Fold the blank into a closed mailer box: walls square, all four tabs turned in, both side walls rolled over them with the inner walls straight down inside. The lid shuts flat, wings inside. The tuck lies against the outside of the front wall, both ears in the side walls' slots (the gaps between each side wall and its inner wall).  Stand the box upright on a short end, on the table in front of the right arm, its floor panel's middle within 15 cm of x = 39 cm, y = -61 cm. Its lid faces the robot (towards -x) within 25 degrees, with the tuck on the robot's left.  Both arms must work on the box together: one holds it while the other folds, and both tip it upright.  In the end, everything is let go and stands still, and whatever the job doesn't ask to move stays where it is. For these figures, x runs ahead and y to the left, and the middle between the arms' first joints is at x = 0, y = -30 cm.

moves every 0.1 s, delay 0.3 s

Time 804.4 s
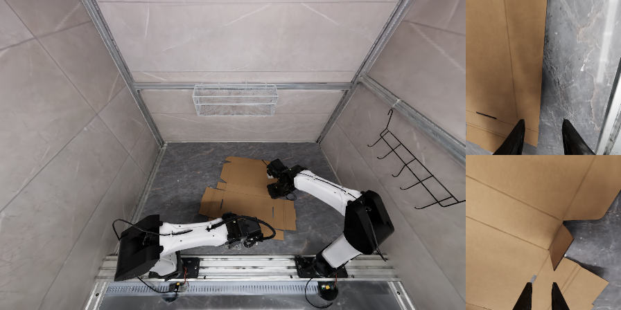C549 R554681341498599515596498529019 L502684298501597525488525404038

R478493490504469507500
R478494489504469508500
R478494488504469508500
R478494488504469508500
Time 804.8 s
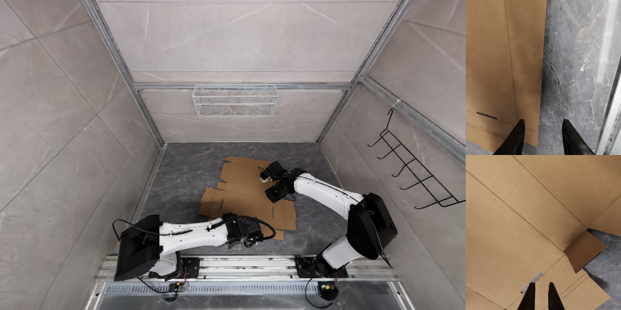C549 R549681338492599514583499555013 L502684298501597525488525404038

R478494488504469508500
R478494487504469508494
R478494486504470508494
R478493486504470508492
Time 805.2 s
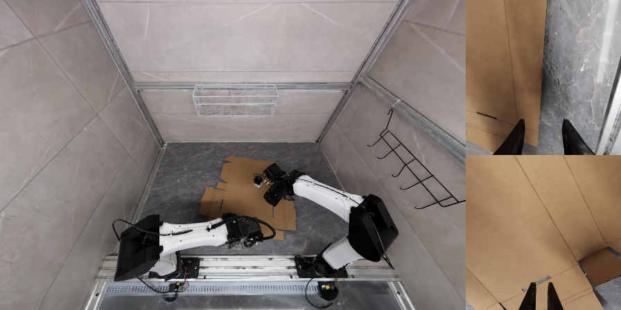C549 R545681335486598512564500577012 L502684298501597525488525404038

R478493486503469508500
R482505489503476508500
R486518492502483507500
R490528495501490507500
